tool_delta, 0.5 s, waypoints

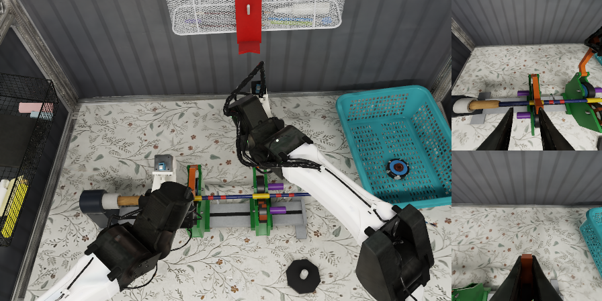R 29 714 507, -1 66 75, 100 0 2, 14. L -158 698 335, 1 60 80, 100 4 -4, 35. Camera 924, -6 85 53, 100 7 0

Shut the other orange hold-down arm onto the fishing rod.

R455499419499500499498 L500500499501500500501
